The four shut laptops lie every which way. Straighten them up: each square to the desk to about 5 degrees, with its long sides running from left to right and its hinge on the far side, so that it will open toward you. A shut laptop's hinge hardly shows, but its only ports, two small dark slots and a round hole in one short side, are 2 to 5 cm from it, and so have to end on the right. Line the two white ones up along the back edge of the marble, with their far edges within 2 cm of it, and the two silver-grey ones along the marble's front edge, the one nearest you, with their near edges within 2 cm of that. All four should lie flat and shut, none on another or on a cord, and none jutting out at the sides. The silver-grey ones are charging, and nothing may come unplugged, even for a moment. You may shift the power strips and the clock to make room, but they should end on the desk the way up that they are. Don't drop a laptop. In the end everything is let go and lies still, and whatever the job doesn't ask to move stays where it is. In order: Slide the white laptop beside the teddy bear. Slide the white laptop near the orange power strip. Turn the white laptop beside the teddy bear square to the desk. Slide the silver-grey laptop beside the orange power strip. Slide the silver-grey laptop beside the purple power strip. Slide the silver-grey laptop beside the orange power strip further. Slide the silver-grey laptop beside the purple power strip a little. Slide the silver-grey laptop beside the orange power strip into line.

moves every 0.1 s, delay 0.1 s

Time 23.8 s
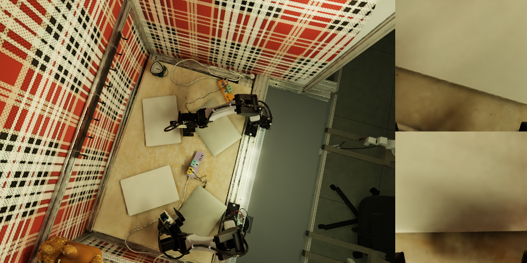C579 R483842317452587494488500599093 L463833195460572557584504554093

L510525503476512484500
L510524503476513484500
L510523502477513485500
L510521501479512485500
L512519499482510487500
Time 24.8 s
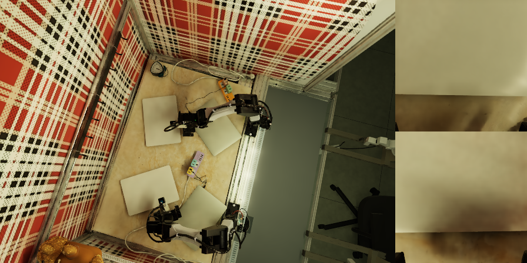C579 R483842317452587494488500599093 L463841200488592536595500532093

L504506501496500497500
L504506499496499497500
L504506499496499497500
L504506499496499497500
L504506499497499497500
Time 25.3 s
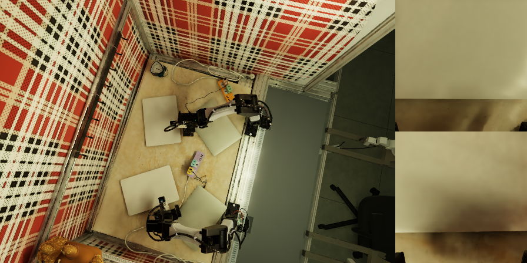C579 R483842317452587494488500599093 L463841200488593535595500531093

L504505500497499497500
L503503499
L502501499
hold
hold
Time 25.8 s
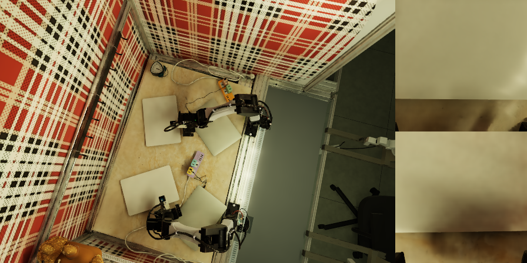C579 R483842317452587494488500599093 L465843200491594533595498532093

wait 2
L499503500
L499506500
L500509500
L500511500
L501512500
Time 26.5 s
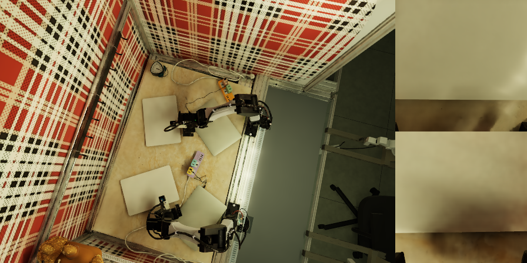C579 R483842317451587494488500599093 L464844200491594532595498532093

L502514500
L504515499
L504515499
L504515499
L504515499
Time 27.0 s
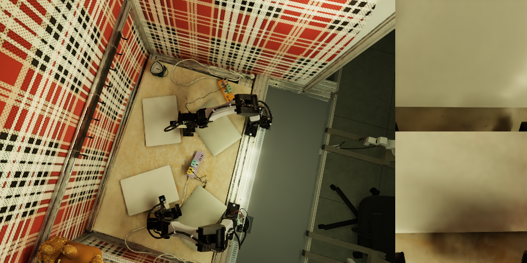C579 R483842317451587494488500599093 L464847200491594533595498532093

L504514499
L504514499
L504515499
L500500500500500500500
L500500500
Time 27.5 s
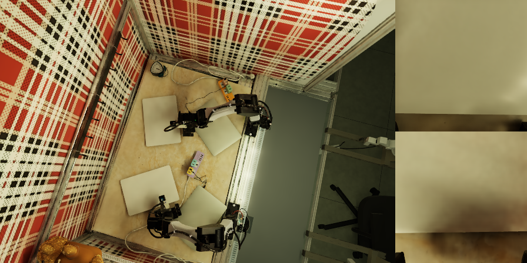C579 R483842317451587494488500599093 L463848200489594533595500532093

hold
hold
L501499500
L501496501
L499496504
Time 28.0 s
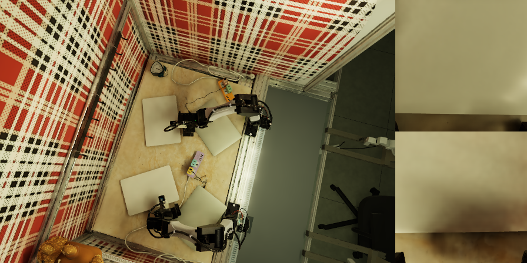C579 R483842317451587494488500599093 L463848200489594533595500532093

L498496507
L497498509
L499500506
L499501503
hold
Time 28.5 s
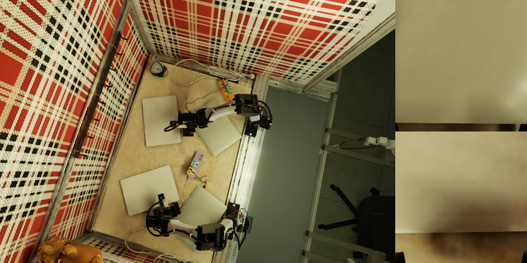C579 R483842317451587494488500599093 L462847203489594533595500532093

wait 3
R500501500 L501502505
R500502500 L503504509
R500507500 L504504509
R501511500 L504503509
R501514500 L504503508503500500500
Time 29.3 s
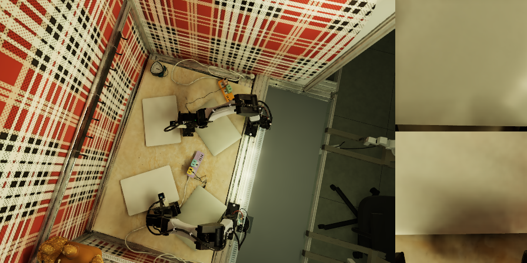C579 R482842317451587494488500599093 L462847203490595530595500532093

R502515500 L503502509504500500500
R501515500 L503502509504501500500
R501515500 L503502509504501500500
R502512500 L502501508504501500500
R499507499 L501500508503501500500
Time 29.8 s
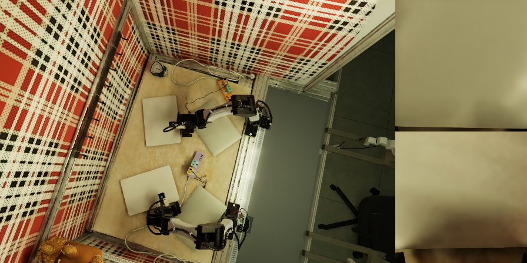C579 R481846317451587494488500599093 L463848203490595530595499533093

R496503499 L501499507503501500500
R493501499 L501499507503501500500
R492500499 L501499507503501500500
R492499499 L501499507503501500500
R493497499 L501499507503501500500
